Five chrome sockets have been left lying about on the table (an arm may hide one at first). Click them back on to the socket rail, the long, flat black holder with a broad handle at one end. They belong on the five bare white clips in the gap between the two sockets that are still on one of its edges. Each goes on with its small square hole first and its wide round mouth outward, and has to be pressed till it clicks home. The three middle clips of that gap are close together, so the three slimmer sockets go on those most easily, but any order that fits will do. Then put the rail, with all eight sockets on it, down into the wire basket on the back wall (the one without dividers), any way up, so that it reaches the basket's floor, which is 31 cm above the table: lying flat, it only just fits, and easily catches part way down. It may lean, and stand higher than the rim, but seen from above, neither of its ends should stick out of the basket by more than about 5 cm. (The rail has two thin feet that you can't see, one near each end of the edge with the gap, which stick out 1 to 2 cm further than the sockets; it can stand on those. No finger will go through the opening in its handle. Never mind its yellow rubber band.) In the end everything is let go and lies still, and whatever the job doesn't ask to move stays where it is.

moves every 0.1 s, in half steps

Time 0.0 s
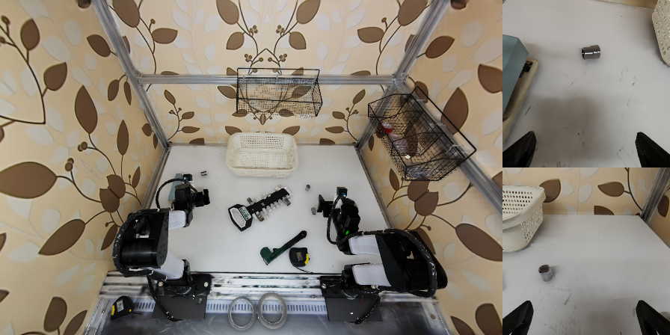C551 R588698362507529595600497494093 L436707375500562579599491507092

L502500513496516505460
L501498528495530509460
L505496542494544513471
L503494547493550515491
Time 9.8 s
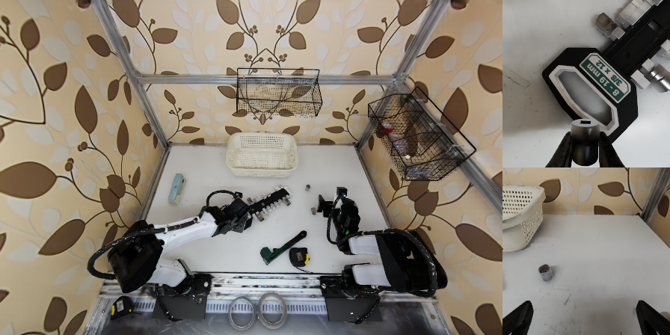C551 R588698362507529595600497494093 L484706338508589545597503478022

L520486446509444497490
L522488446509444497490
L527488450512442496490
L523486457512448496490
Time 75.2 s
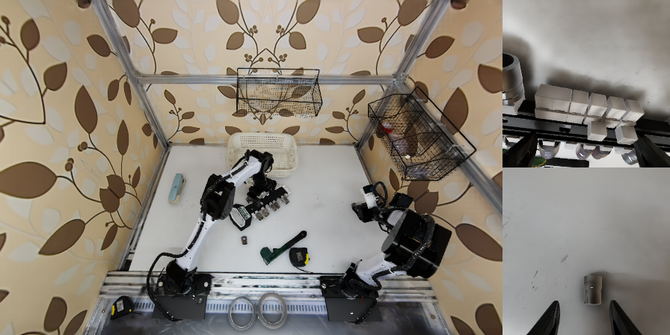C551 R621711356482571568597502524044 L515716369520595476569504573089

L507534492
L508534490496504501500
R506514500501502498500 L507534492
R508526501501504498500 L507534492
R511532499501506498500 L508534490
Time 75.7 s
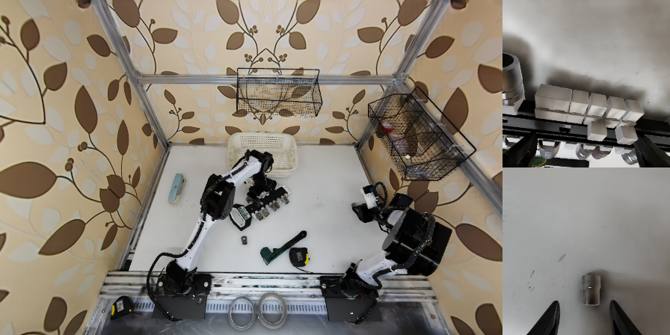C551 R621713356482572567597502524044 L515716369520595476569504573089

R509526499 L508534490
R505524497 L507534492
R504522499 L508534490
R501526496 L508534490
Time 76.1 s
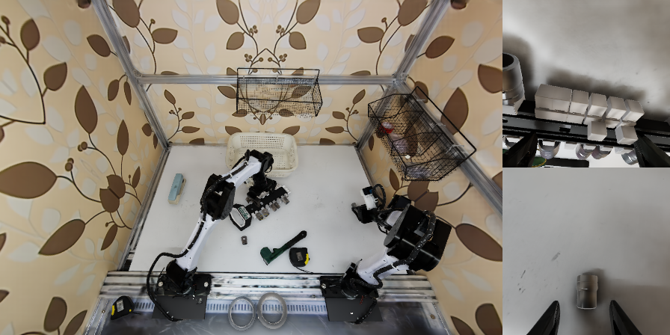C551 R622716356483571568597502523044 L515716369520595476569504573089

R501528496 L508534490
R502526494 L507534492
R501524496 L508534490496504501500
R501518496 L508534490
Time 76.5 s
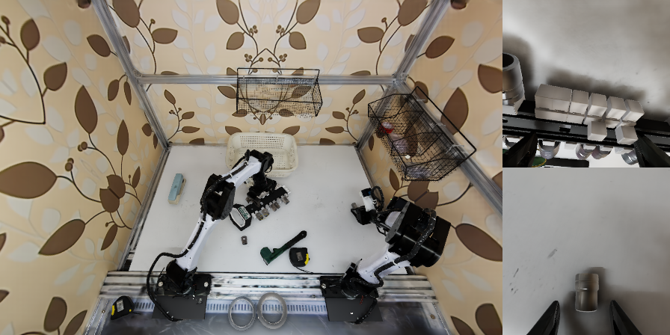C551 R622719356483571568597502523044 L515716369520595476569504573089

R499512496 L507534492
R499508496 L507534492
R498508493 L508534490
R498508493 L508534490
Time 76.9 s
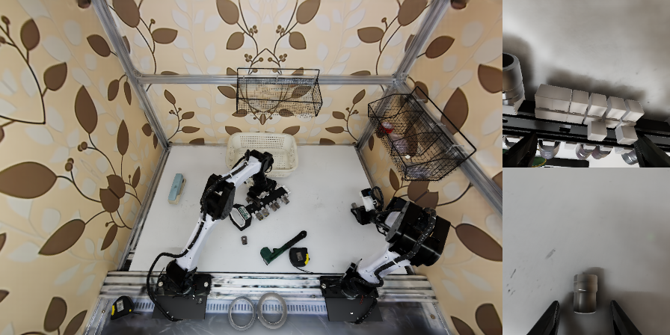C551 R623719357483571568597501523044 L515716369520595476569504573089

R498510493 L507534492
R500506494 L508534490
R501504496 L508534490496504501500
L508534490
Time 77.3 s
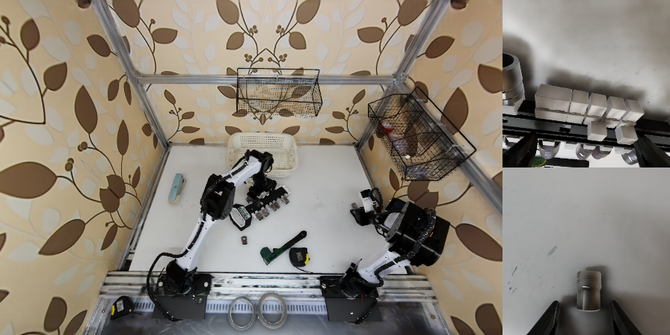C551 R622720356483571568597501522044 L515716369520595476569504573089

L508534490
L508534490
L508534490
L508534490
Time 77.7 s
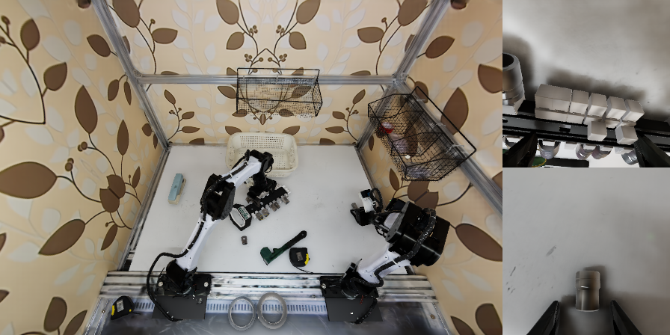C551 R622720356484571569598501522044 L515716369520595476569504573089

R501502498500502500466 L507534492
R501502498500502500466 L507534492
R499502497499500502480 L508534490
R497502497497500501492 L508534490
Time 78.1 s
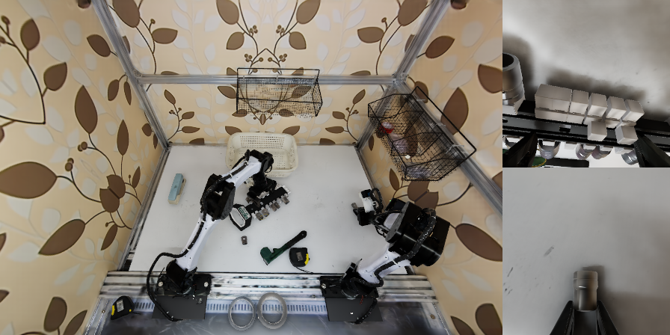C551 R623720356485571569598500521019 L515716369520595476569504573089

R497500497497500501492 L507534492
R497502497497500501492 L507534492
R494476498 L508534490
R491448497 L508534490
R465442497499496502490 L508534490
R444440504504492499490 L508534490496504501500
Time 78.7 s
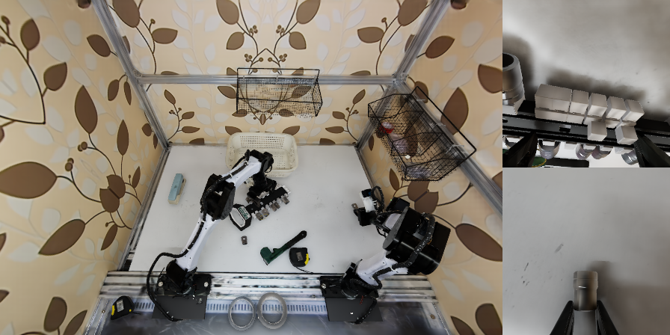C551 R620715354485572567598501521019 L515716369520595476569504573089

R440456509504490499490 L507534492
R428476501502490501490 L507534492
R425488498499492502490 L508534490
R414488499502492501490 L507534492
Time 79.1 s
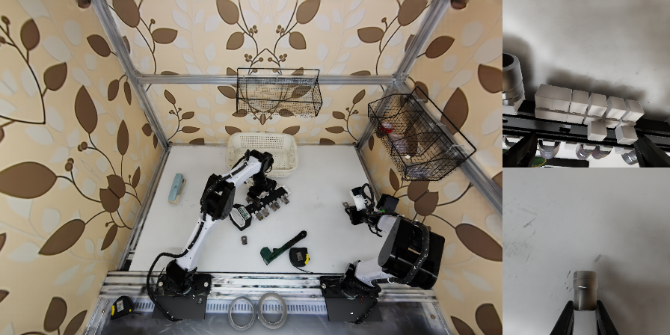C551 R610713354481573566596502526019 L515716369520595476569504573089

R439484505504494499490 L507534492
R442480508506496500490 L507534492
R439478511507498498490 L508534490
R421478509507494498490 L507534492
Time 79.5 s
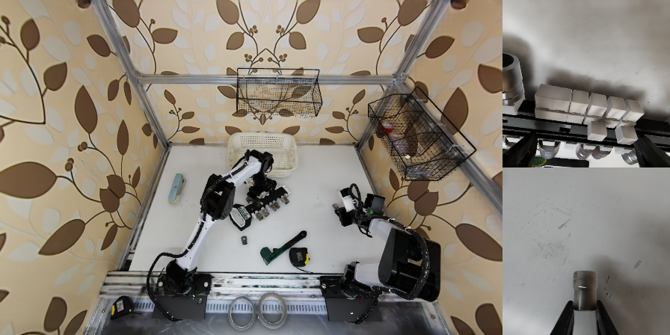C551 R598713352477575563595503531019 L515716369520595476569504573089

R441476512509496499490 L508534490
R446476516509498499490 L508534490
R440476516509498499490 L507534492
R422476514509496499490 L507534492
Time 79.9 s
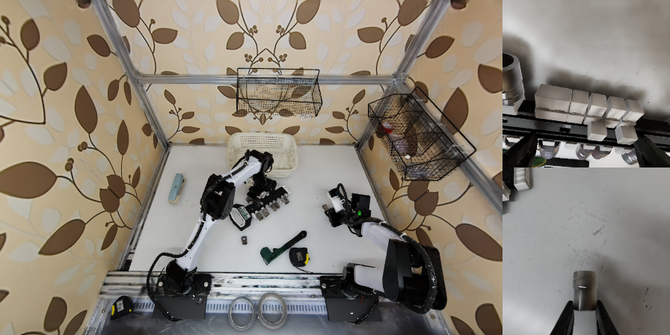C551 R584712350474576560593503537019 L515716369520595476569504573089

R442476516511498499490 L508534490
R446474518513500500490 L508534490
R439474519513500500490 L507534492
R420470519515496501490 L507534492
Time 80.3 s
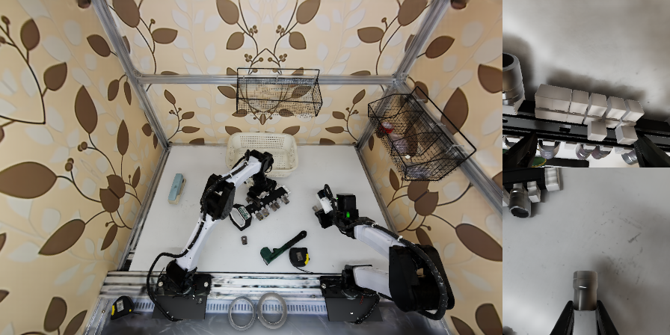C551 R575712349473577557592503540019 L515716369520595476569504573089

R438468521514498503490 L508534490
R441468525516502503490 L507534492
R432466528516502503490 L507534492
R413464528515496505490 L507534492
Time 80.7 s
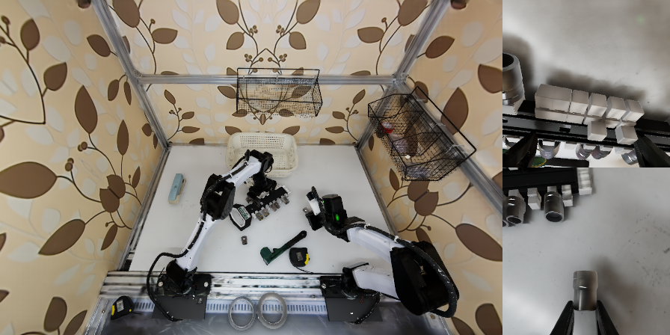C551 R562713347470578555589502545019 L515716369520595476569504573089

R430462531515498505490 L507534492
R432458538516502508490 L507534492
R421454539518500508490 L507534492
R402456535516496508490 L508534490
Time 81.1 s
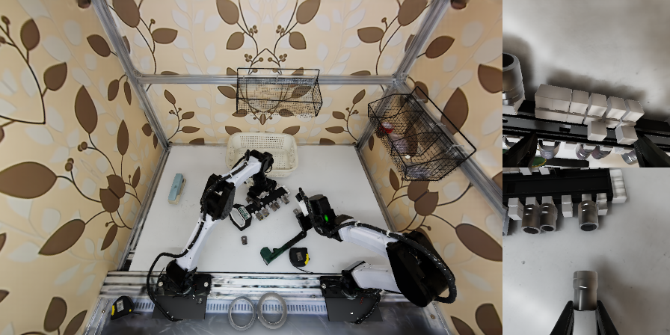C551 R551712346468579553587502549019 L515716369520595476569504573089

R421458535516498508490 L507534492
R421458535516500510490 L508534490
R415460533516500510490 L508534490
R397460529514496509490 L508534490
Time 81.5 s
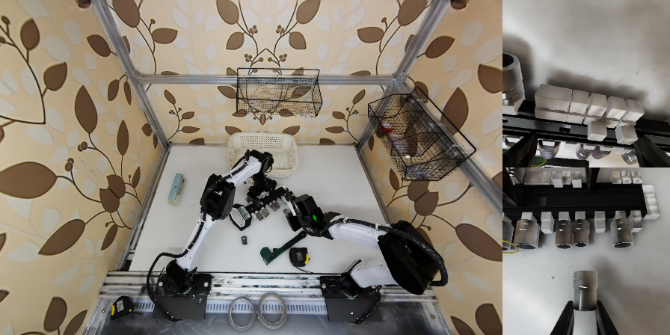C551 R542712346467579552586501552019 L515716369520595476569504573089

R416458531515498511490 L507534492
R432472528515502511490 L507534492
R444490521513504511490 L507534492
R451494519514504509490 L507534492
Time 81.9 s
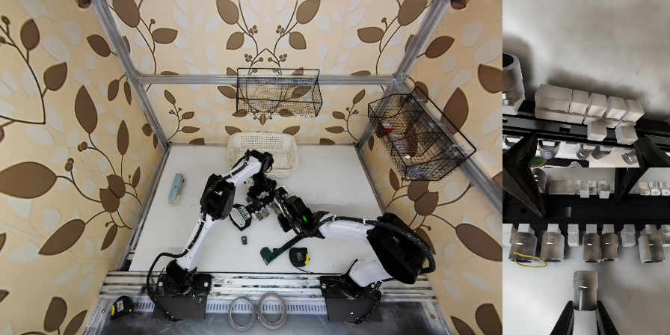C551 R533712346466579551584501554019 L515716369520595476569504573089

R458494524513504511490 L507534492
R468490532517504512490 L508534490
R473488531515502511490 L508534490
R477494524513502511490 L508534490496504501500
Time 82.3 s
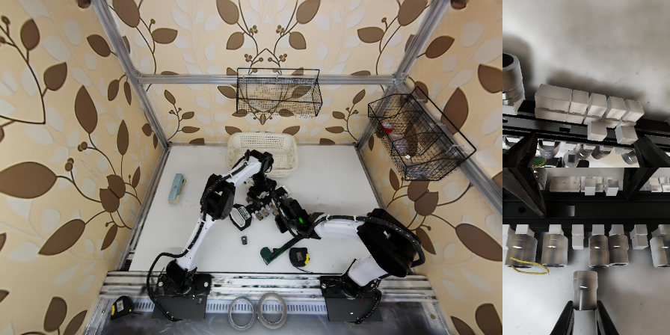C551 R530716346466578552585501553019 L515716369520595476569504573089

R478496520513500511490 L507534492
R482500517511500510490 L507534492
R482498517512500508490 L507534492
R479496518512500508490 L508534490
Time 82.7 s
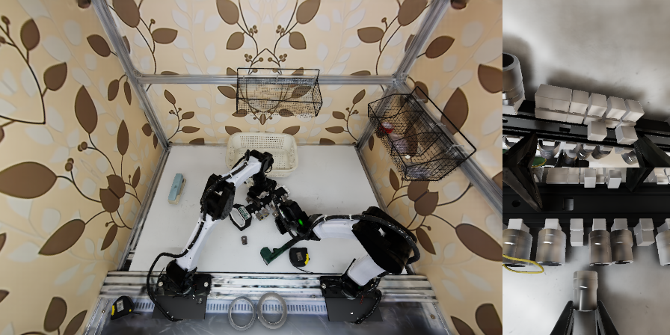C551 R530719346466578553585501553019 L515716369520595476569504573089

R478496520511500510490 L508534490496504501500
R479498518512500508490 L507534492
R480494516512500508490 L507534492
R483494513510500508490 L508534490
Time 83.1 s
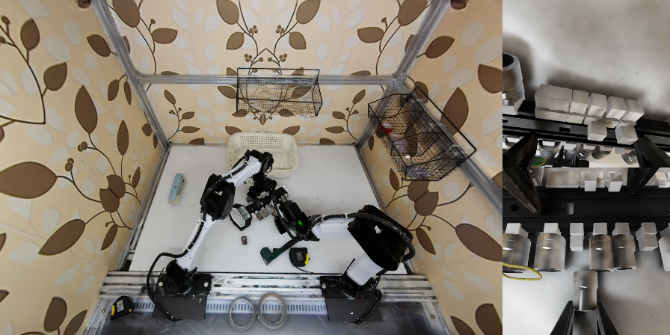C551 R529720347465576554585501553019 L515716369520595476569504573089

R486494510508500507490 L507534492
R486494510507500504490 L508534490
R486492510507500504490 L507534492
R486494510505500504490 L507534492
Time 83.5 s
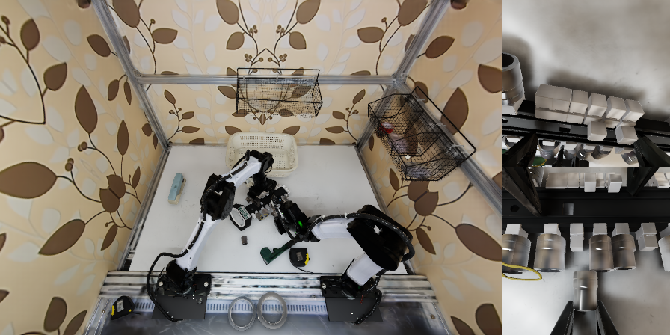C551 R529720347465576555585501552019 L515716369520595476569504573089

R486492510505500504490 L508534490
R486492510504498506490 L508534490
R486492510504498506490 L507534492
R486492510504498506490 L507534492
R486492510504498506490 L507534492
R486492510504498506490 L507534492
R486492510504498506490 L508534490
R486492510504498506490 L508534490
R491494501504498506490 L507534492
R495496496504496506490 L508534490
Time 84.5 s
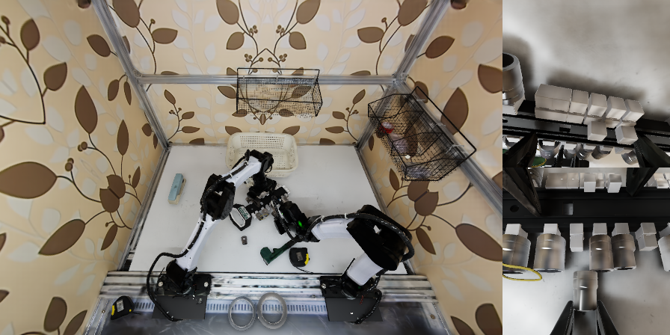C551 R529720347465575556585501552019 L515716369520595476569504573089

R497496495504496506490 L508534490496504501500
R494496492503496503490 L507534492
R491494490 L508534490
R487494494 L508534490
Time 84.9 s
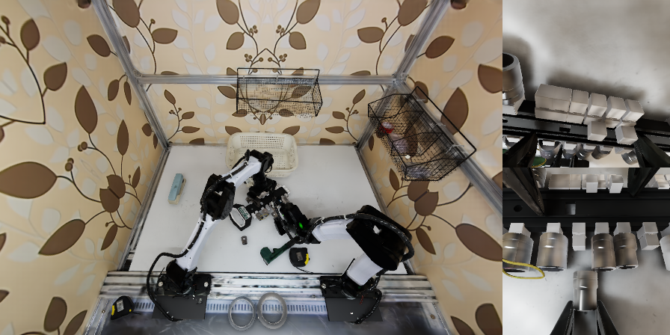C551 R529720346464574557585501553019 L515716369520595476569504573089

R488494498 L507534492
R489494507 L507534492
R489496513 L507534492
R489494513 L507534492
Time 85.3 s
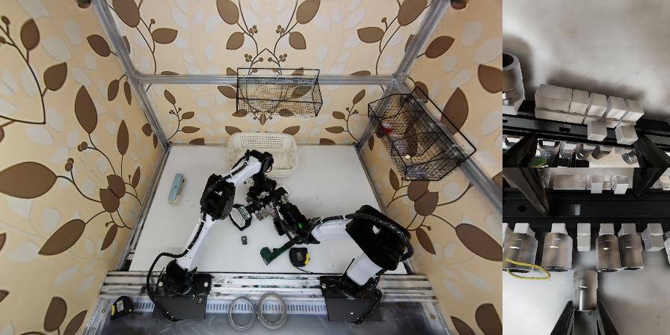C551 R528720347463574556585501553019 L515716369520595476569504573089

R490494511 L507534492
R494494506 L507534492
R494494506 L507534492
R494494506 L508534490
R494494506 L507534492
R494494506 L508534490
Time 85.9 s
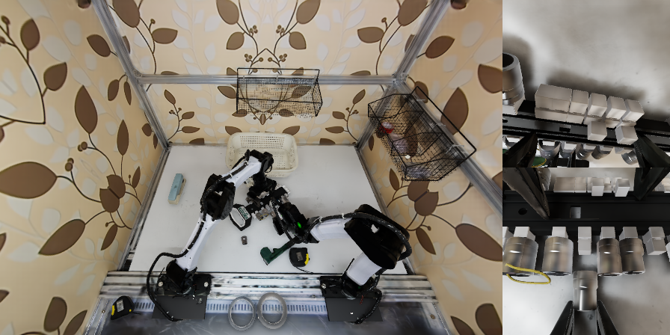C551 R527720347463574556585501553019 L515716369520595476569504573089

R496494505 L507534492
R497496503 L507534492
R495496503 L508534490
R495496503 L508534490
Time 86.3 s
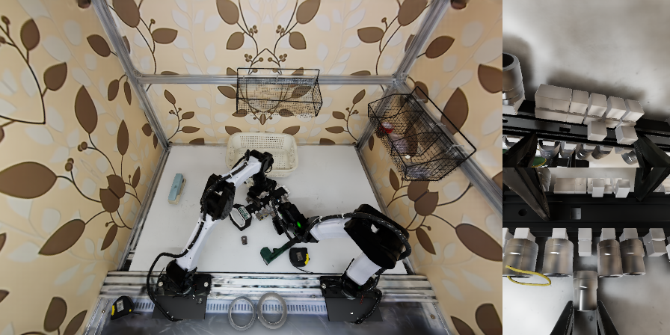C551 R527720347463574556585501553019 L515716369520595476569504573089

R496496501 L507534492
L507534492
L508534490
L508534490
R499500504 L508534490
R497500508 L507534492
R494500513 L507534492
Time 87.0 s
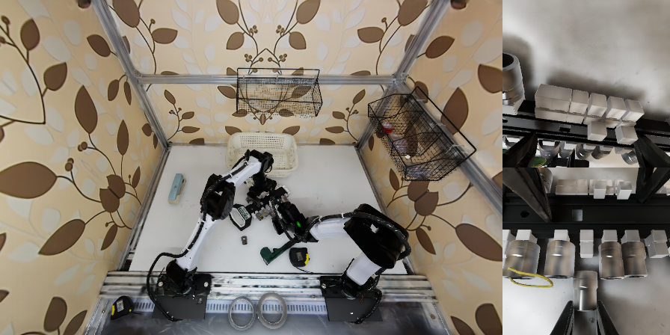C551 R527720347463574556584502554019 L515716369520595476569504573089

R490498516 L507534492
R489498520 L507534492
R490498518 L508534490
R491500514 L508534490
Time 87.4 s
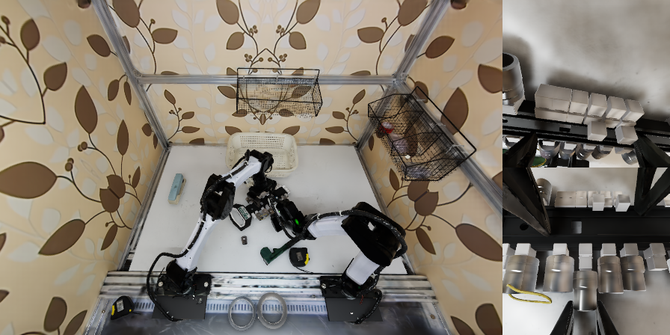C551 R525719350463573557585502553019 L515716369520595476569504573089

R492504510 L507534492
R495504509 L507534492
R496504507 L507534492
R496504505 L507534492
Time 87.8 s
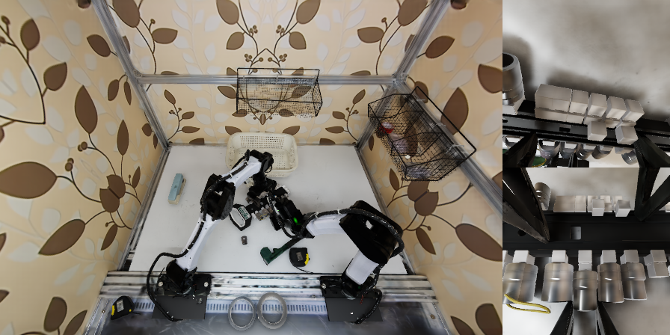C551 R524719352463573557585501553019 L515716369520595476569504573089

R497504503 L507534492
R497504503 L507534492
R497504503 L507534492
R497504503 L507534492
R497504503 L508534490
R497504503 L508534490
R497504503 L507534492
R497504503 L507534492
R497502503 L508534490
R497504503 L507534492
R497504503 L507534492
R497504503500498500514 L507534492
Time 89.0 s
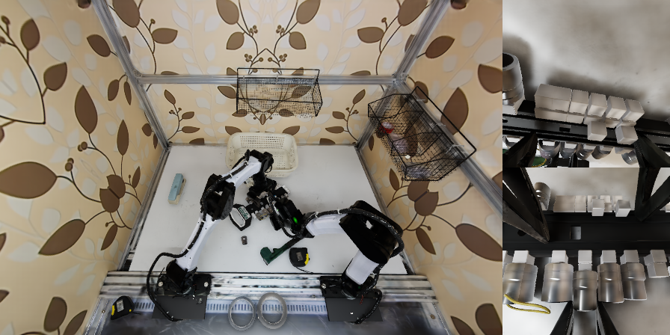C551 R524719352463574557585501553019 L515716369520595476569504573089

R497504503500498500513 L507534492
R497502503500500500511 L507534492
R498496506 L507534492
R498492506 L507534492
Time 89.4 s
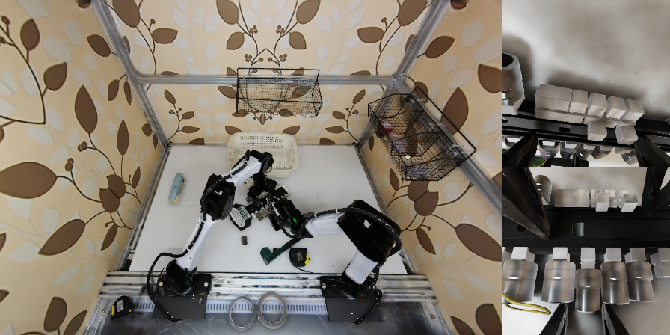C551 R524720351463575555584502554031 L515716369520595476569504573089

R498492506 L507534492
R502490501 L507534492
R506490496 L507534492
R510488491 L507534492
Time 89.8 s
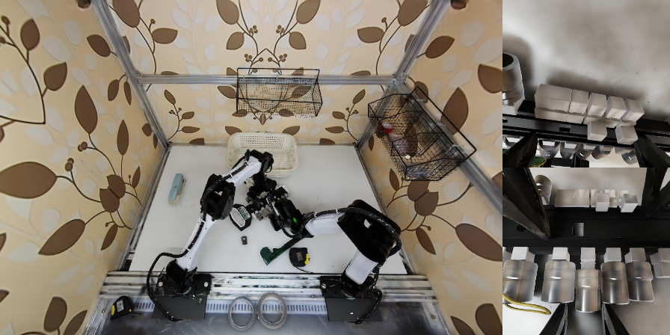C551 R524720351463575555584502554031 L515716369520595476569504573089

R511486487 L507534492
R513486485 L507534492
R514492484 L507534492
R517502480 L507534492
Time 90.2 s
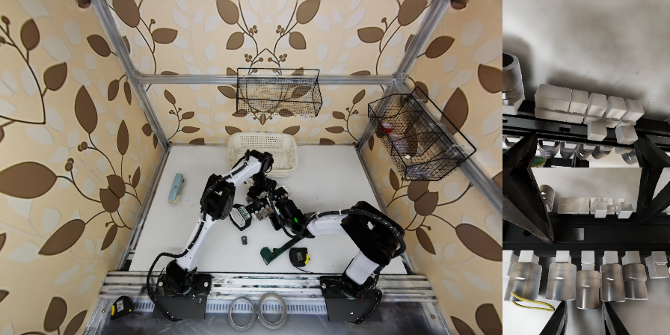C551 R524718351462573556584502554031 L515716369520595476569504573089

R519508481 L507534492
R518506485 L507534492
R515502488 L507534492
R512500489 L507534492
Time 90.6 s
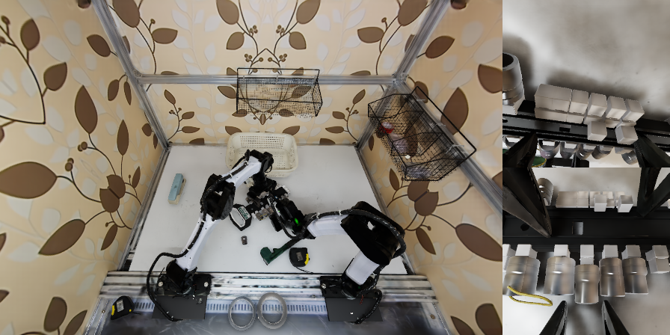C551 R525719350462574556584502554031 L515716369520595476569504573089

R514500490 L507534492
R514500490 L507534492
R511500491 L507534492
R506500494 L507534492
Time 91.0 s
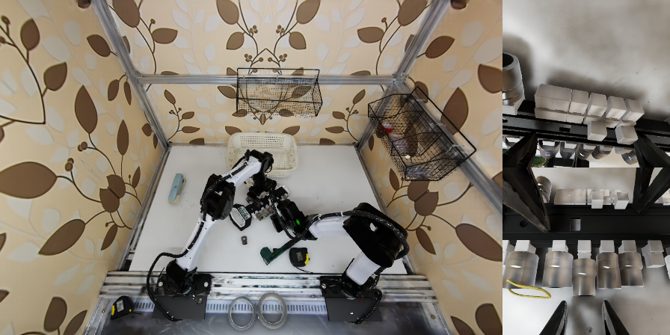C551 R526719350463573557584502554031 L515716369520595476569504573089

R504502495 L507534492
R501502496 L507534492
L507534492
L507534492
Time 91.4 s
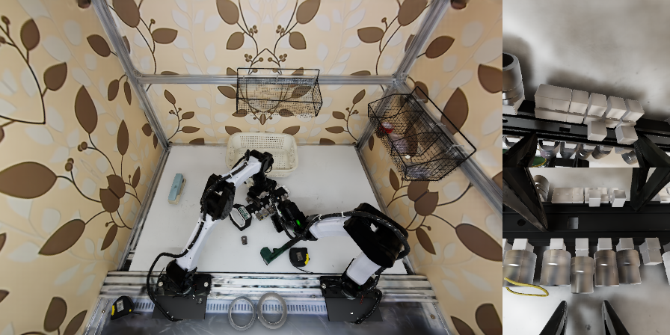C551 R527719349463574557585502553031 L515716369520595476569504573089

L507534492
L507534492
L507534492
L507534492
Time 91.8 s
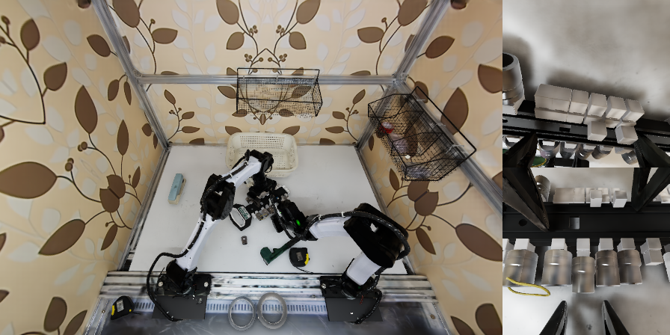C551 R526719349463573557585502553031 L515716369520595476569504573089

L507534492
L507534492
L507534492
L507534492
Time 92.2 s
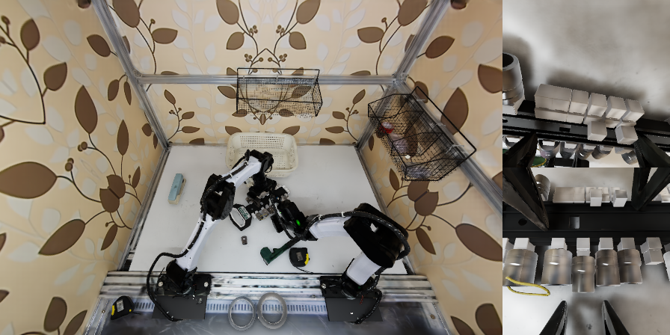C551 R526719349463574557585502553031 L515716369520595476569504573089

L507534492
R495500503500498500476 L507534492
R489500507500498500476 L507534492
R487496513502498501488 L507534492
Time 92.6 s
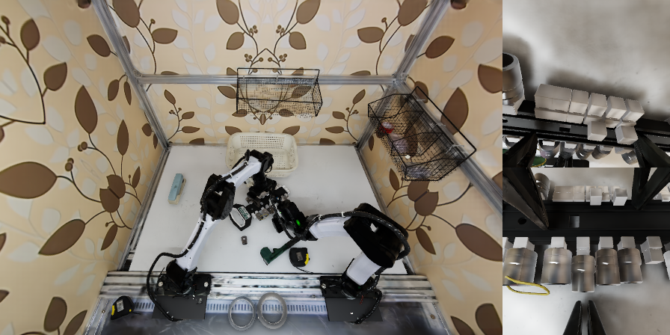C551 R527719349463574557585502553004 L515716369520595476569504573089

R484494516 L507534492
R486494516 L507534492
R486498516 L507534492
R489500515 L507534492
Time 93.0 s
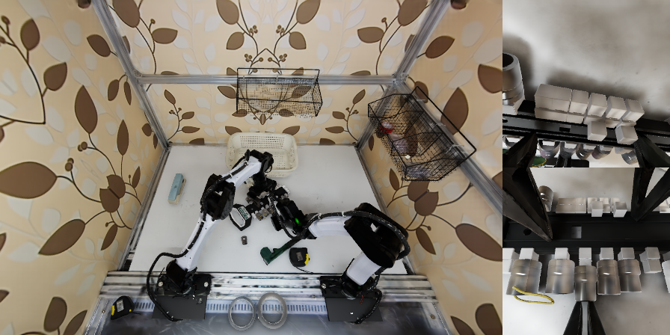C551 R525717351463573557585502553004 L515716369520595476569504573089

R489502515 L507534492
R489502515 L507534492
R490502516 L507534492
R491502514 L507534492
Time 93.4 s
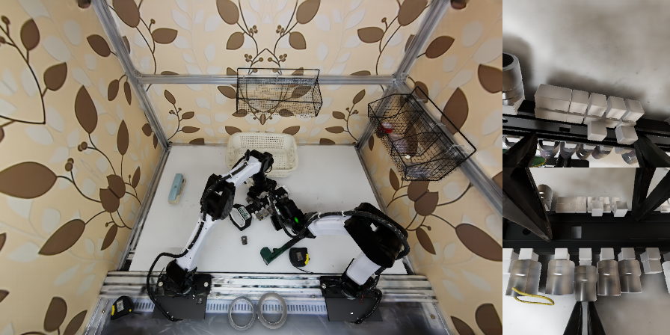C551 R525717351463574556585502553004 L515716369520595476569504573089

R489502513 L507534492
R489502513 L507534492
R489498513 L507534492
R490494511 L507534492
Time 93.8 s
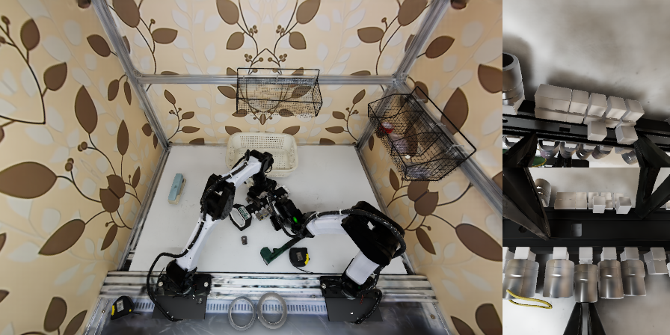C551 R525718351464575556584501554004 L515716369520595476569504573089

R490490509 L507534492
R494492504 L507534492
R494494504 L507534492
R494494504 L507534492
R494494504 L507534492
R496494505 L508534490
R496494505 L507534492
R496494505 L507534492
R496494505 L507534492
R496494505 L507534492
R496494505 L507534492
R497494503 L507534492
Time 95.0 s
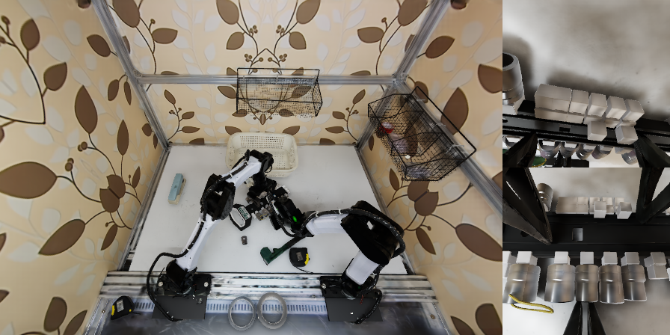C551 R524718352464574556584501554004 L515716369520595476569504573089

R504484493501500503540 L507534492
R513472481501500503540 L507534492
R510454472502506501524 L506534489
R507444460501514496500 L504534489495504503500
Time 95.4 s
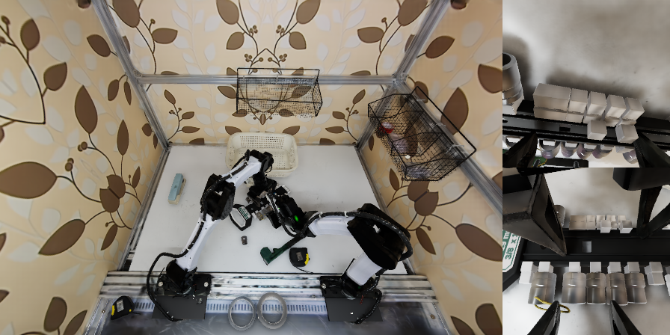C551 R522713352458571557583504556044 L516716369521595476569503573089

R494472437495522490500 L504534489495504503500
R483506418489526484500 L504534489495504503500
R492530417484532480500 L504534489495504503500
R502540425485538476500 L506534489495504503500
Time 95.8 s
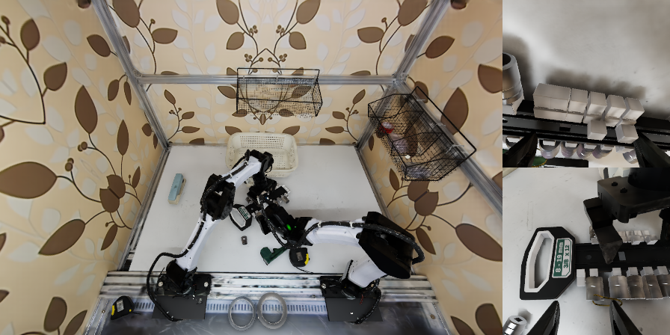C551 R509703342456565562585508552044 L516716369521595476569503573089

R507546430486542474500 L504534489495504503500
R508548433488542473500 L504534489495504503500
R510548432491542472500 L504534489495504503500
R515548437493544470500 L506534489495504503500
